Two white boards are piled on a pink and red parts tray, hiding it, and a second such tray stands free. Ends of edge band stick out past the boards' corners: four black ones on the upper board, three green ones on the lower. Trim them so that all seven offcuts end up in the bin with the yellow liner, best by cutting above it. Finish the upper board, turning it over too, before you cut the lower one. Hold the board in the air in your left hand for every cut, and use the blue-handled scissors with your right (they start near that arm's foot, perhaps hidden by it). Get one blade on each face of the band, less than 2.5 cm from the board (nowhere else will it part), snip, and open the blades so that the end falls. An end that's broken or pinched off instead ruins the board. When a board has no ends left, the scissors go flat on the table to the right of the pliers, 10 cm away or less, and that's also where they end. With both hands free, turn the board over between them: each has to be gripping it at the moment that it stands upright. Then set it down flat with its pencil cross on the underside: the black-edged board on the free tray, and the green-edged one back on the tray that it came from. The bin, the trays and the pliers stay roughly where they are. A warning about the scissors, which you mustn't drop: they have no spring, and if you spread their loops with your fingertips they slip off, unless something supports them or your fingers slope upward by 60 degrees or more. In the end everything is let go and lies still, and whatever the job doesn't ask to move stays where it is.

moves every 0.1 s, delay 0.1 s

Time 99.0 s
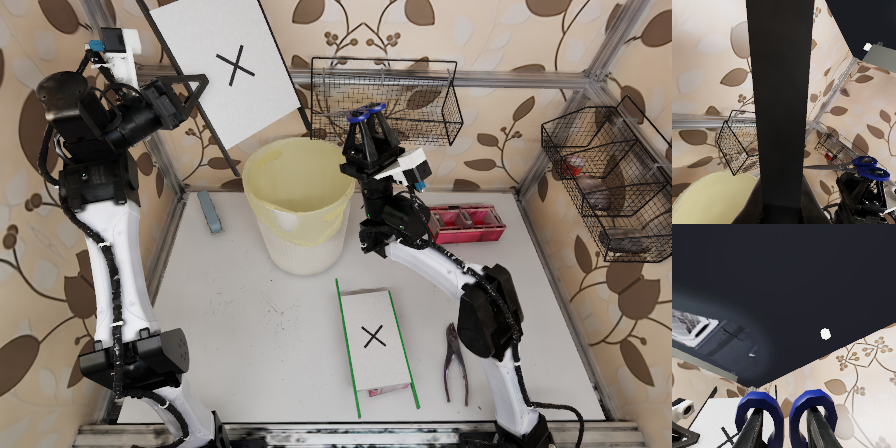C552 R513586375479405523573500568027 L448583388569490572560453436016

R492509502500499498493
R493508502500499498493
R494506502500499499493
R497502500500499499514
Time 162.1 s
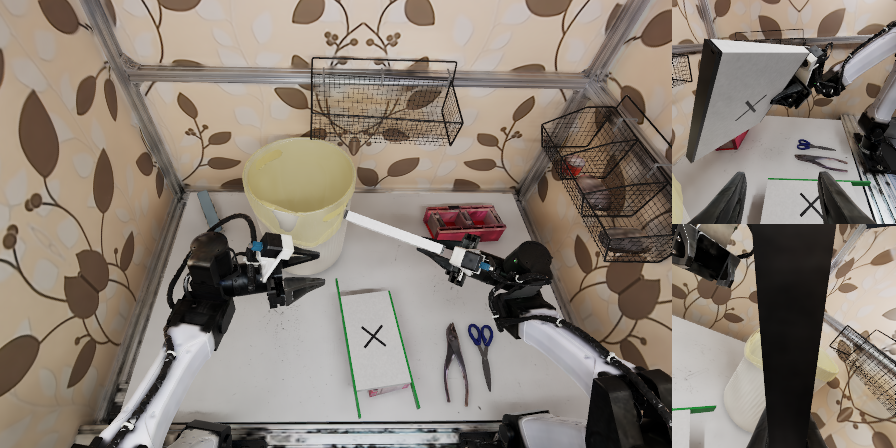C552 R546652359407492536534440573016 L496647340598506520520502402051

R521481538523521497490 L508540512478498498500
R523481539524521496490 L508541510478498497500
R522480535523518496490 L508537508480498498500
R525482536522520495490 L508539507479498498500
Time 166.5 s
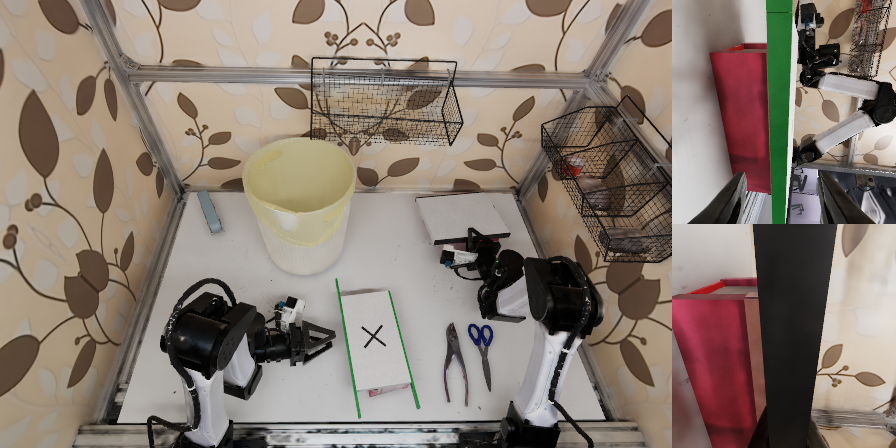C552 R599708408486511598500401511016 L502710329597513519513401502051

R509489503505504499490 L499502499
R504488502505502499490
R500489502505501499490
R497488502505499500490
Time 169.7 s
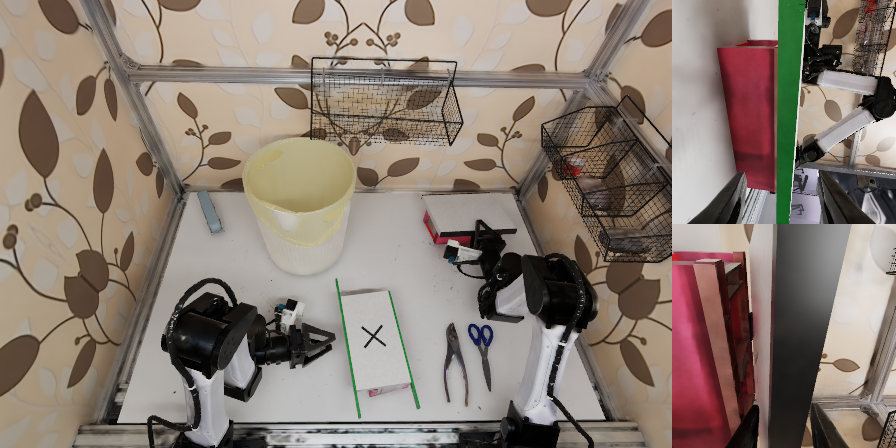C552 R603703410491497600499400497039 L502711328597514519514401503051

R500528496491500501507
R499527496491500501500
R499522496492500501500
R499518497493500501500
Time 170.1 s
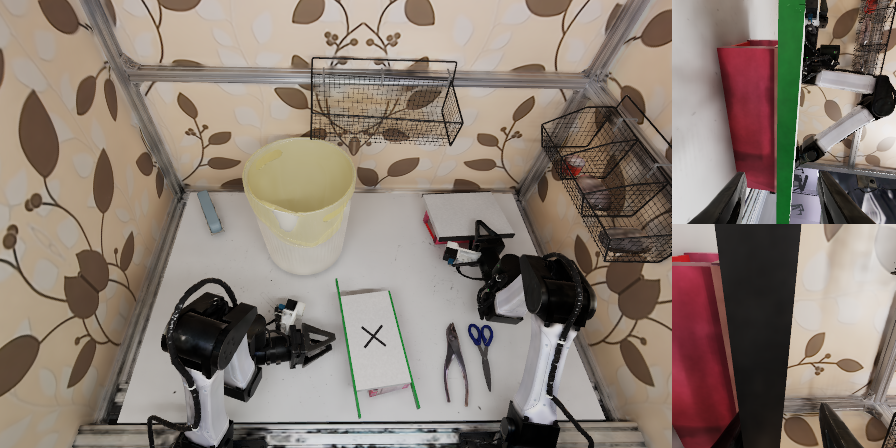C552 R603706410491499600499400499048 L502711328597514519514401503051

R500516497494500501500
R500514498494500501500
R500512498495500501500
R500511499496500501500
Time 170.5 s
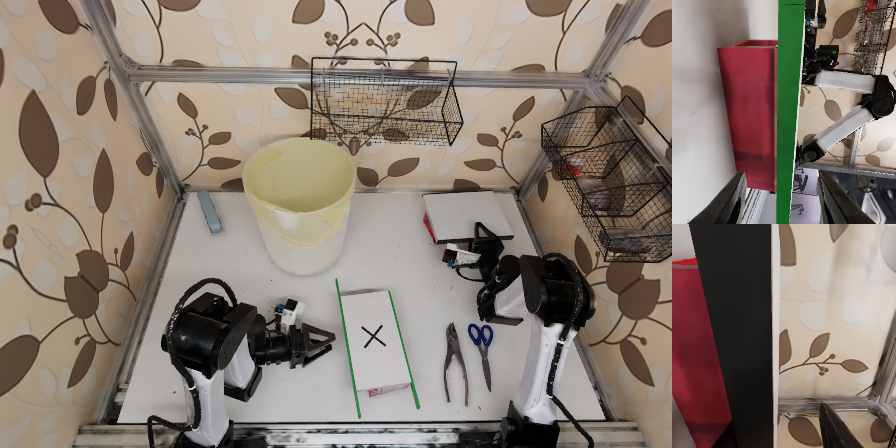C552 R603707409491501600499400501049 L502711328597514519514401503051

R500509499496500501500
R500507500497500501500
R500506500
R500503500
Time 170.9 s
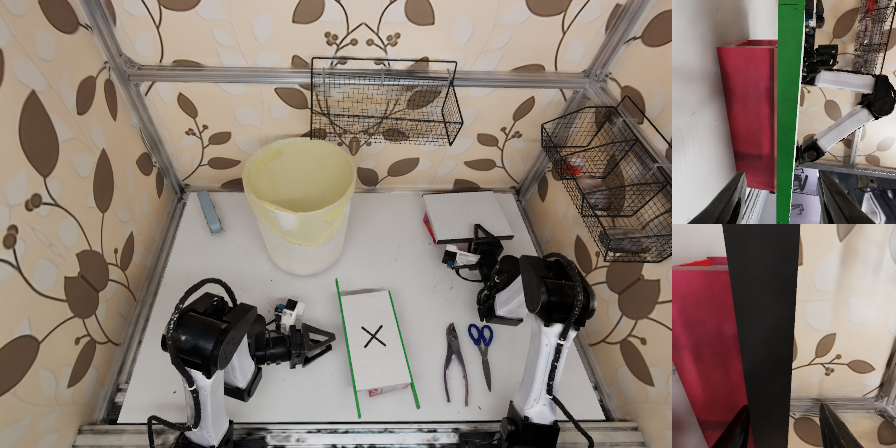C552 R603709409491504600500400504049 L502711328597514519514401503051

hold
hold
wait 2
R501498488496502499500
R502497476492502499500
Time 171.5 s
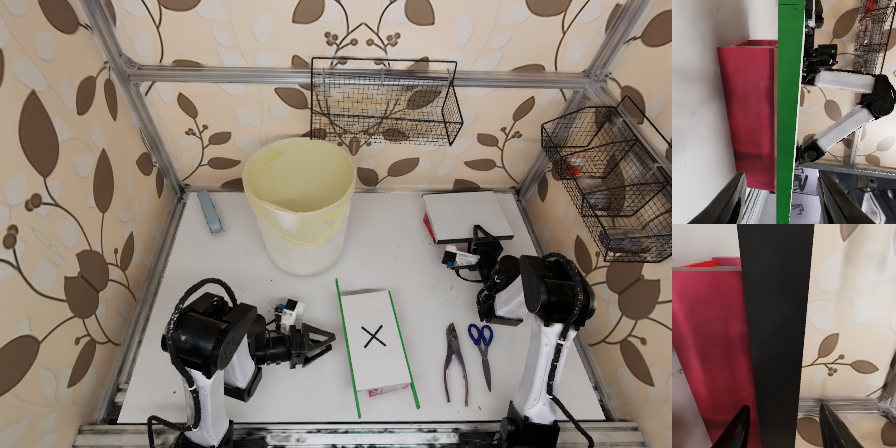C552 R602711408491505599500400505049 L502711328597514519514401503051

R503493467490503499500
R506480469493504497500
R505480474493509501500
R505488477490514506500
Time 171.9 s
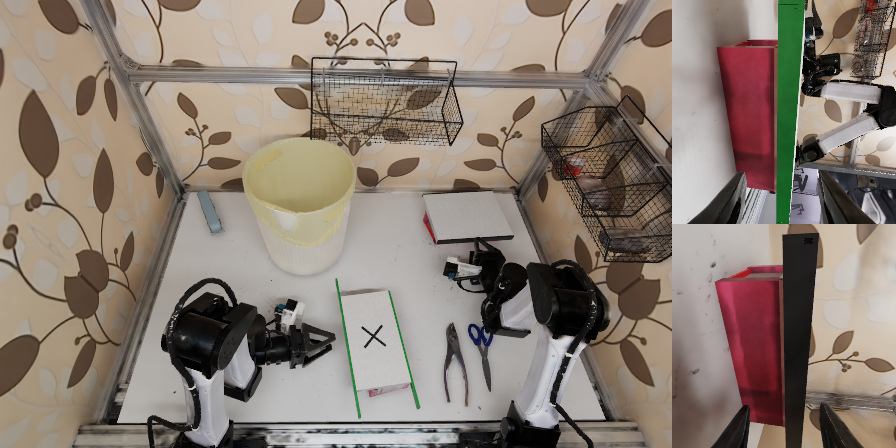C552 R602712398492518598502402518049 L502711328597514519514401503051

R504495478487518510500
R502497478486519513500
R504499477486521514500
R506502475485522515500
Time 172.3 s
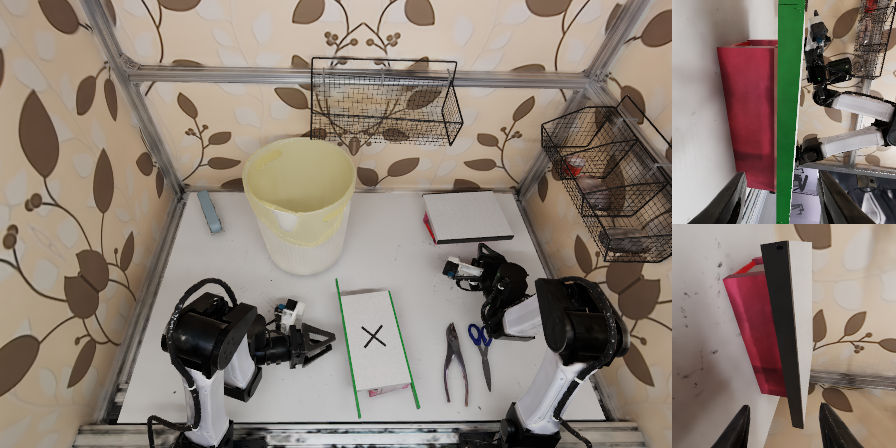C552 R601709391504529596514405529049 L502711328597514519514401503051

R507505473484523515500
R506506472484523516500
R506506470483523516500
R505505471484522515500
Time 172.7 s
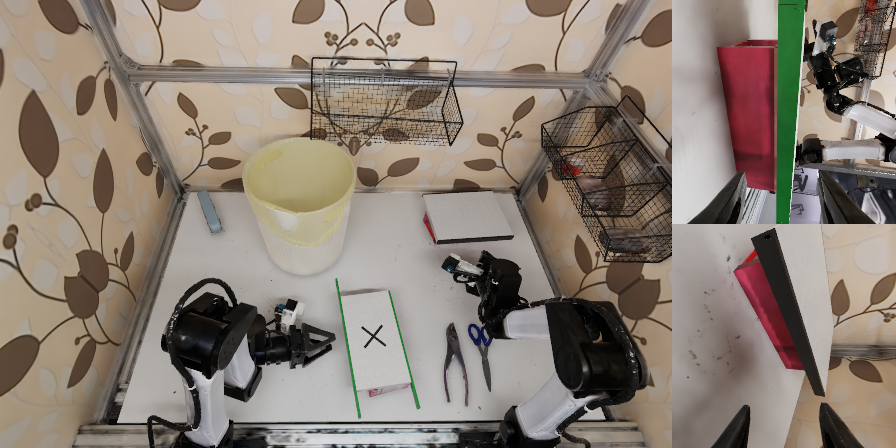C552 R601710383516545588534414538049 L502711328597514519514401503051

R505501472484522515500
R504498474485522515500
R503497473485523515500
R502498471485522515500
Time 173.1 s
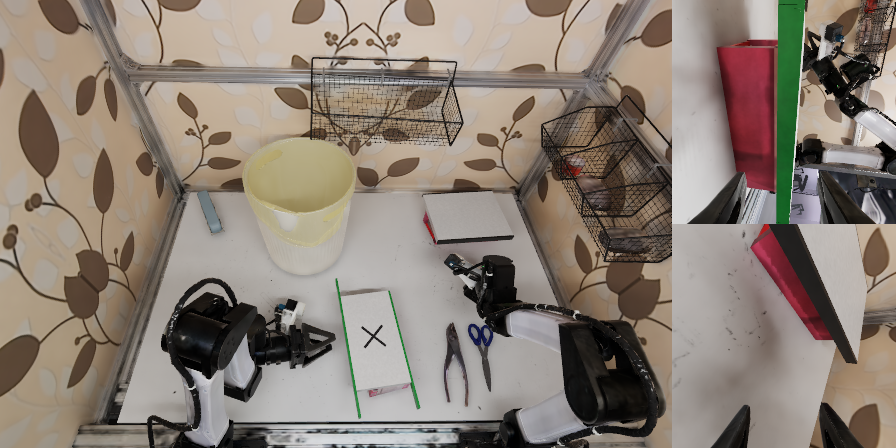C552 R601712375524564573557429542049 L502711328597514519514401503051

R501499469485522515500
R501498468485522514500
R500496469485522514500
R500495469486521514500
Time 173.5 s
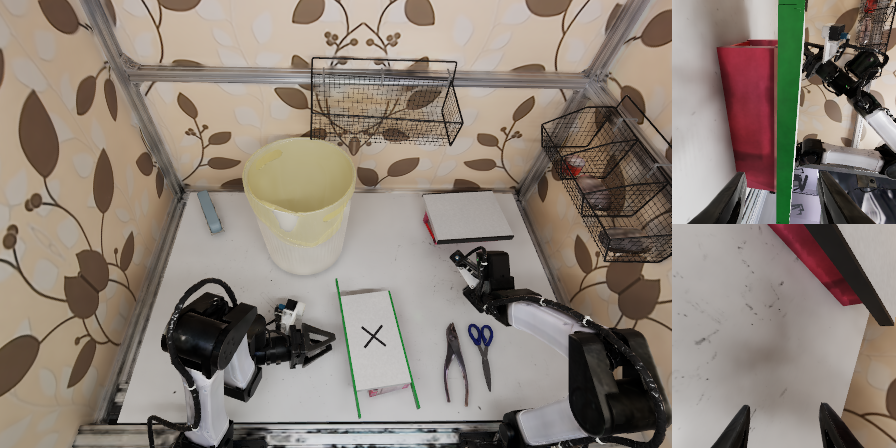C552 R601714368527577558572444540049 L502711328597514519514401503051

R499494469486521514500
R498495468486521515500
R497494469486520516500
R496495469485520516500
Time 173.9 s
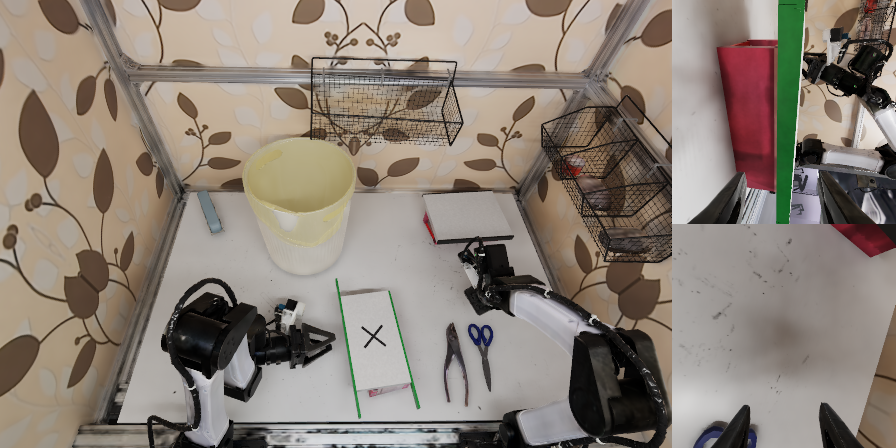C552 R600714360526587541586460531049 L502711328597514519514401503051

R496498467485520516475
R496499467484520516475
R495502466483520517487
R495501467483520517500
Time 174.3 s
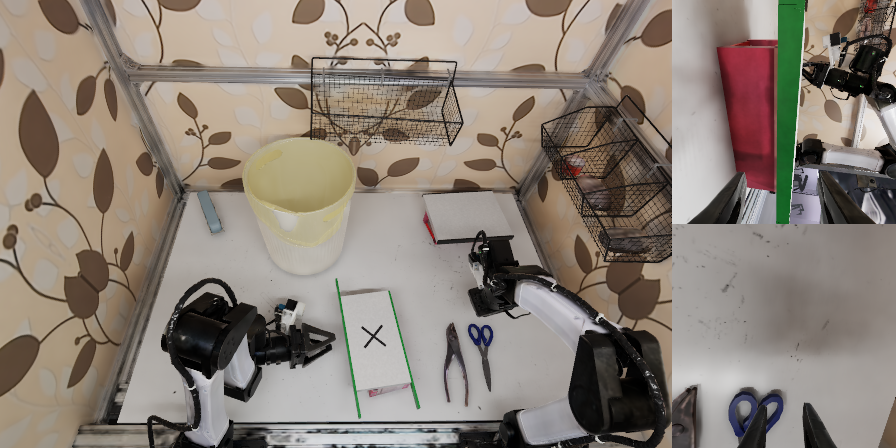C552 R599714352518595524596477517024 L502711328597514519514401503051

R494502468484519517500
R493503468484519517500
R493509476487514513500
R493513484491509509500
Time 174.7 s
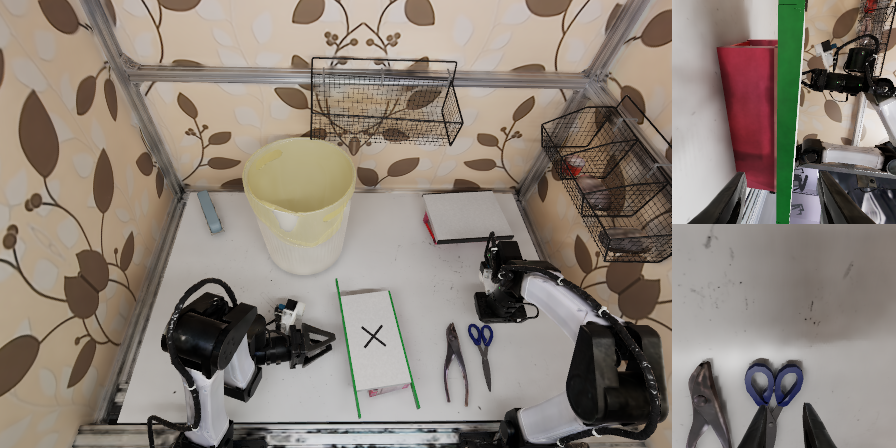C552 R599717344506600507600494499024 L502711328597514519514401503051

R494515490495505506500
R496514491497503504500
R498513493498502503500
R500510497499502502500
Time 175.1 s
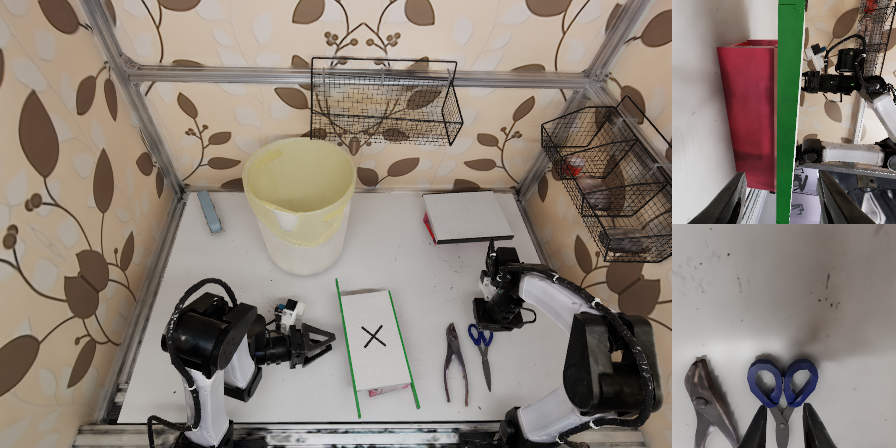C552 R597722341501600500600499493024 L502711328597514519514401503051

R500508498
R500506498
R500505497
R500506497
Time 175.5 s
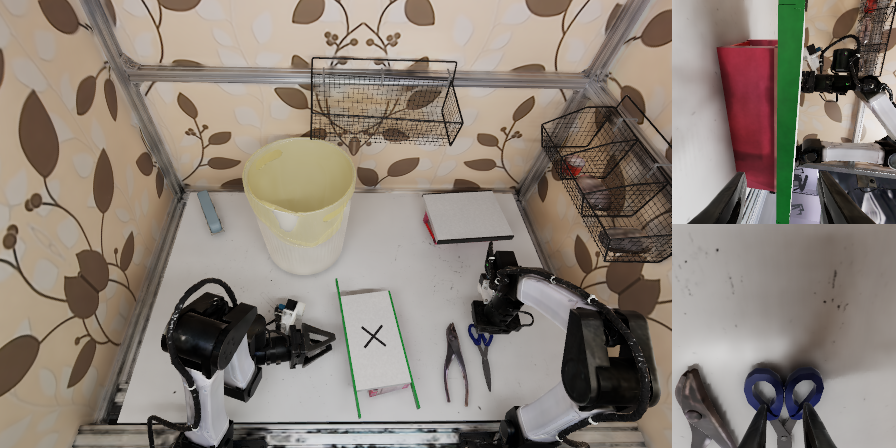C552 R597725341500600500600500492024 L502711328597514519514401503051

R500506497
R500504497
R500501497
R500500497
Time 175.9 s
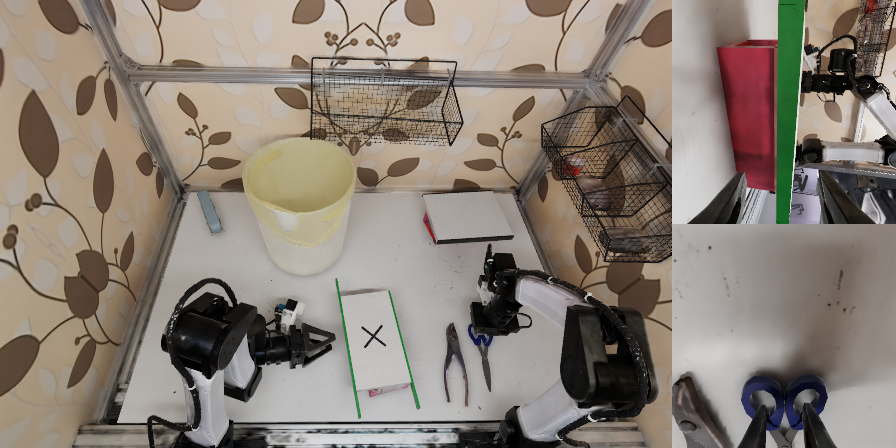C552 R597727341500600500600500491024 L502711328597514519514401503051

R500499496
R500499496
R500499496
R500499496
R500499496
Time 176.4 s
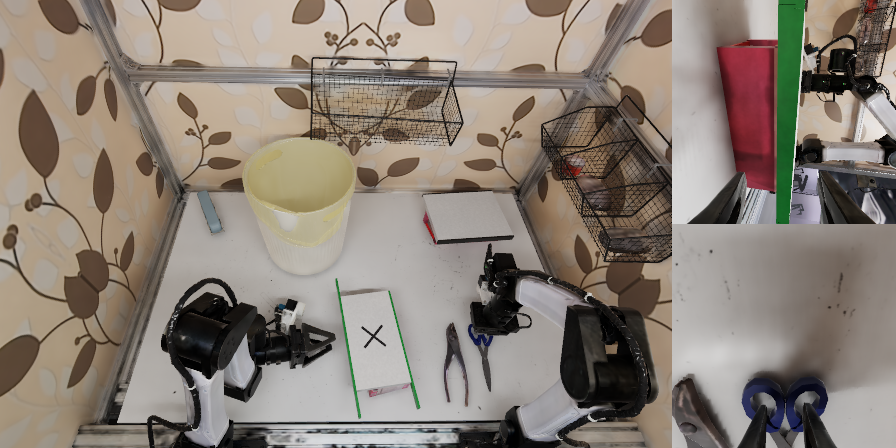C552 R597727341500600501600500491024 L502711328597514519514401503051

R500499497
R500499498
R500499499
hold
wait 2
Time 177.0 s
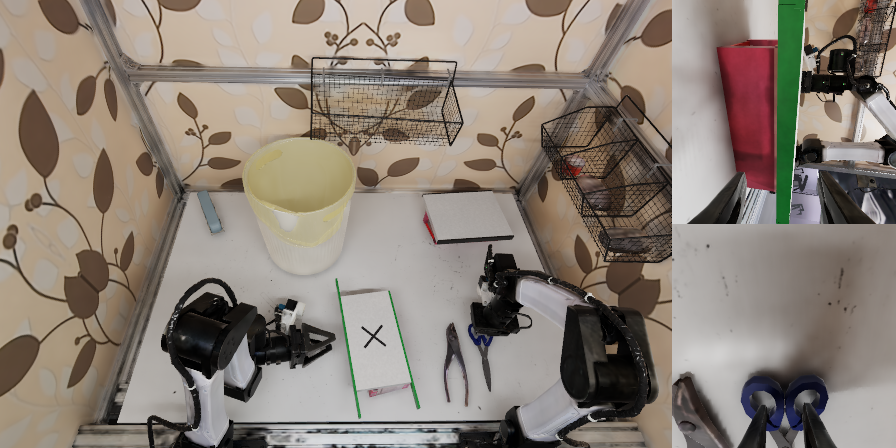C552 R597727340500600500600500491024 L502711328597514519514401503051

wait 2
R501500500500498501500 L507501501
R501502499500497501500 L513501501
R500504500500497501500 L518502503500501501500
R499506500 L520503506
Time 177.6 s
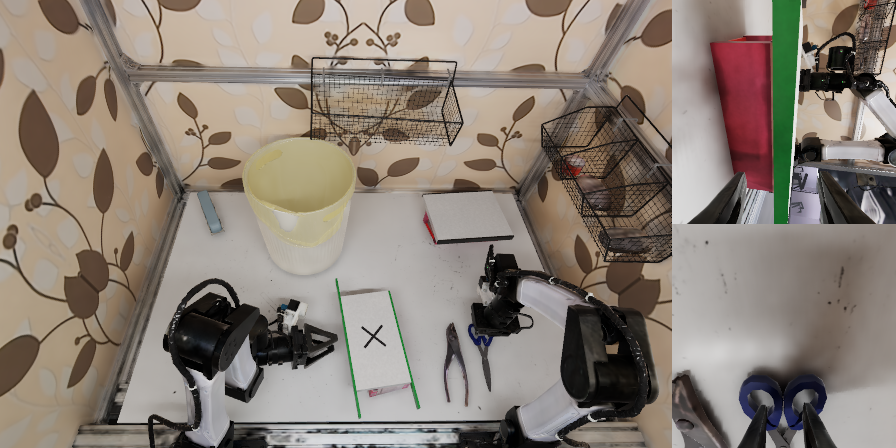C552 R598727340499600499600501493024 L504711327598513517513401502051

R499507502 L520506508
R500509502 L519509508497498502500
R500508503 L518511508496498503493
R500507503 L516510508497498502493
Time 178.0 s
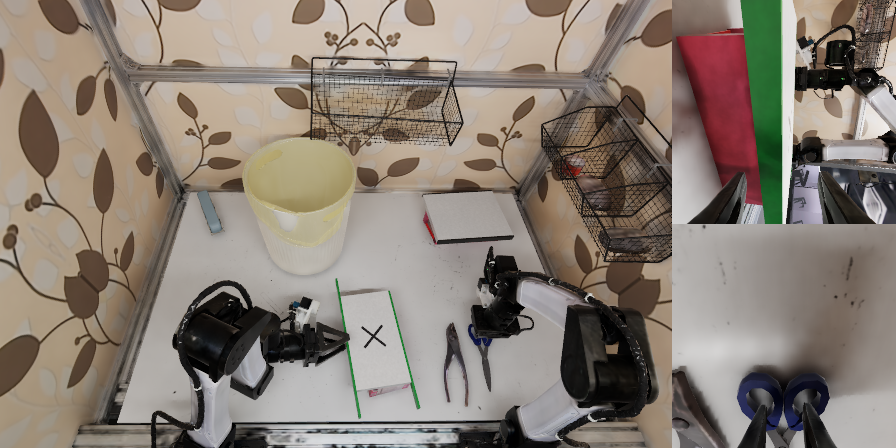C552 R598728339499600499600501494024 L511710328598513515513401500050

R500507503 L513510507497498503495
R500507503 L508511505496498503500
R500506502 L507510505497498503495
R500505502 L508510505497498502495
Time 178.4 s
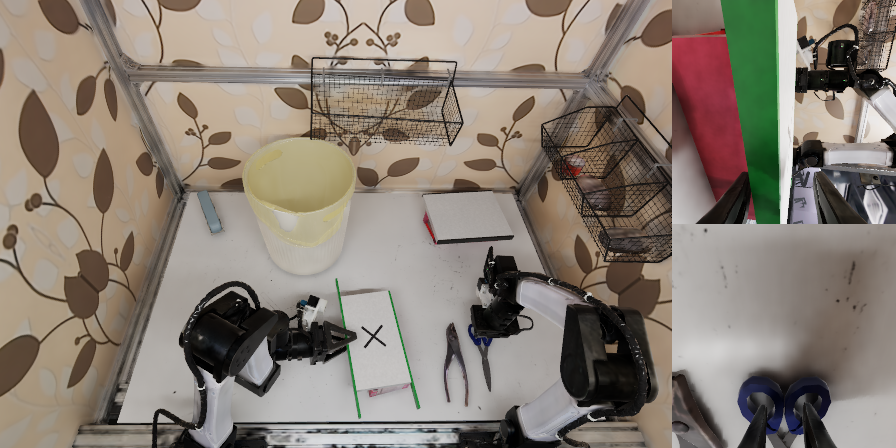C552 R597729340498600499600501494024 L514710329598513515513401500043

R500504501 L511510505497499502500
R500502501 L511510505497499502500
L509509505498499502500
L505510504497498502500
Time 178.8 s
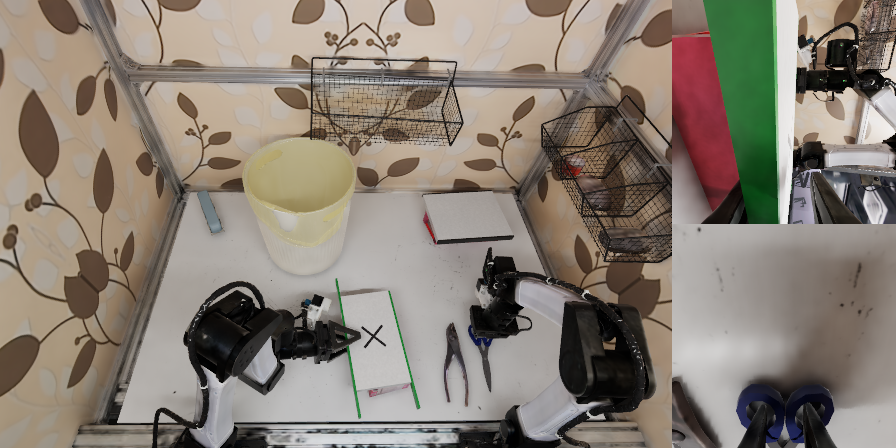C552 R597730340498600499600502494024 L517710330598513514513401500040

L503511503497498503500
L502510503497498503500
L502509502497499502500
L502509502498499502500
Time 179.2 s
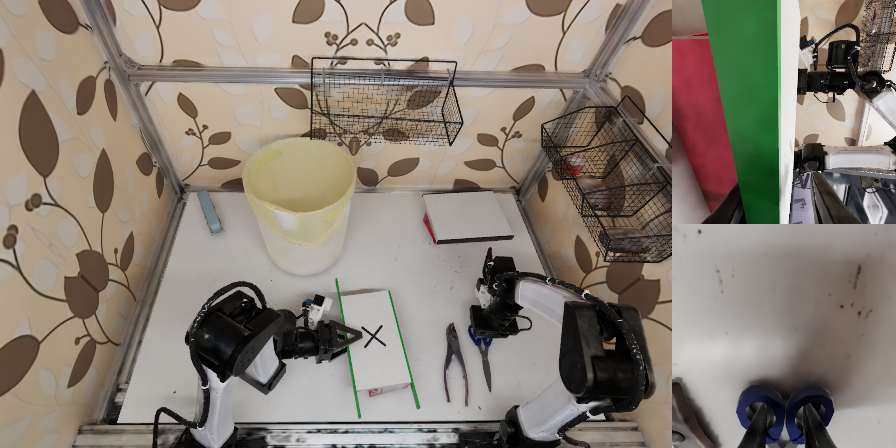C552 R597730340498600499600502494024 L518711330598514515514401501040

L502507502
L501505501
L500502501
hold
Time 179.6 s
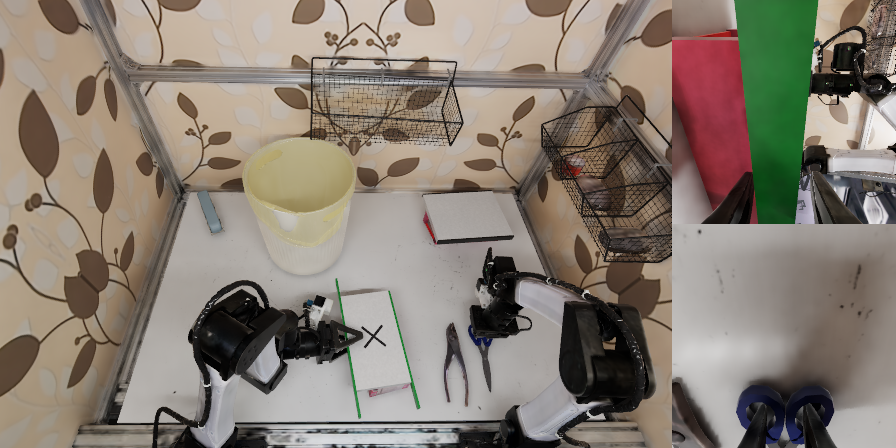C552 R597730340498600499600502494024 L518713330598515515515401503040

hold
hold
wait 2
R500500500500500500488 L500500500500500500486
R500500500500500500488 L500499500500500500486
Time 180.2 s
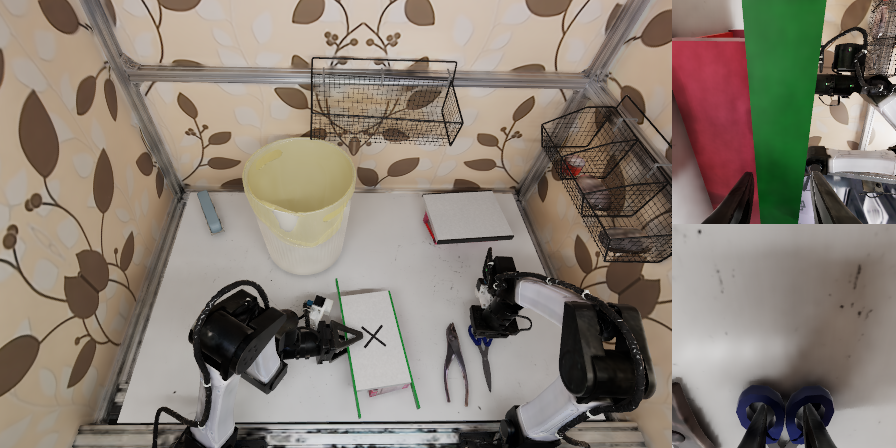C552 R597730340498600499600502494021 L518713330598516515515401503033

R500500500500500500480 L500497500500500500478
R500500500500500500480 L500494500500500500485
R500500499500500500481 L500491500500500500480
R500500499500500500482 L499493499496499502483
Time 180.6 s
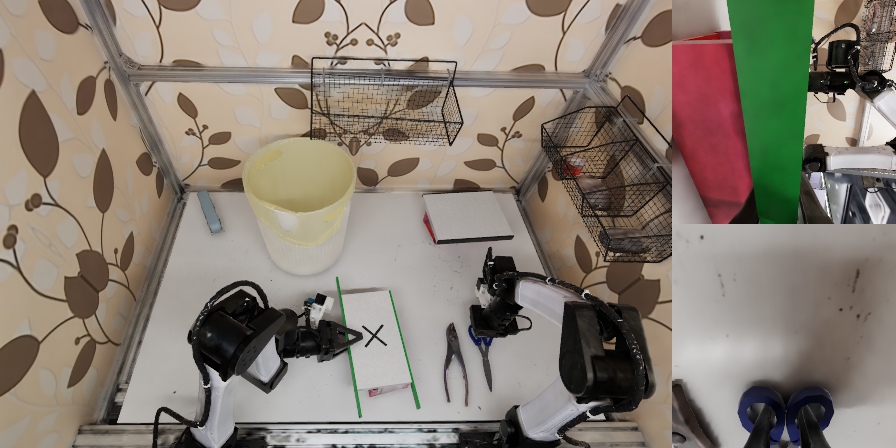C552 R597730340498600500600502494018 L519711331598513514514401499017

R500500499500500500483 L498496499495499502485
R500500499500500500483 L498496499496499502485
R500482499 L498482495498499501485
R500465499 L499468491
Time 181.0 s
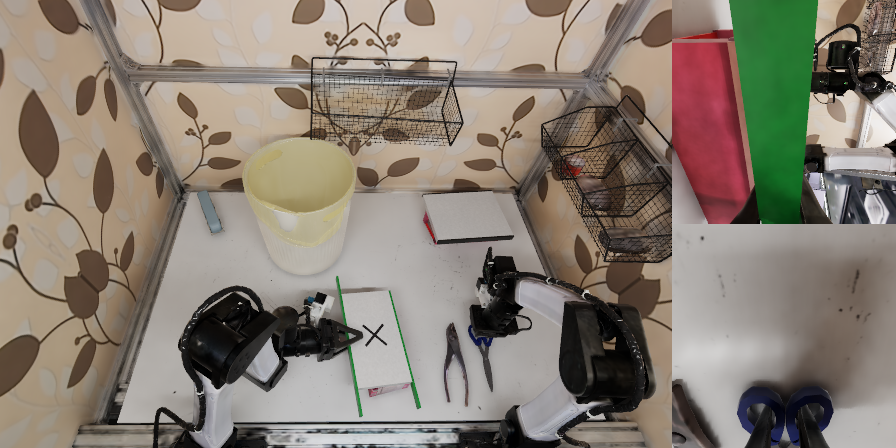C552 R597730340498600500600502494017 L519709331598515514515401502016

R500466501 L499470492
R501472505 L500477494
R500484502 L500487497
R500490501 L500489498502501497490
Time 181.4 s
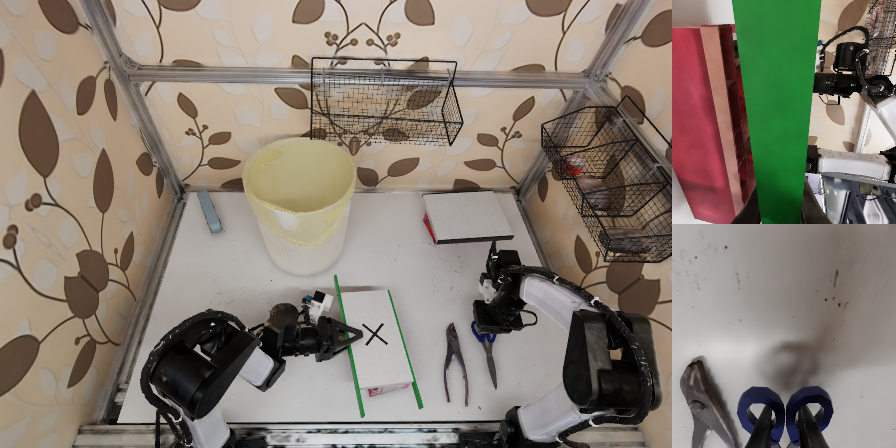C552 R597723340498600499600502494017 L518705329597519516519402506016

R500491504 L501484499504501496490
R501491506 L502481499506501495490
R500491506 L502481500506501495490
R500493505 L502483500506502495490
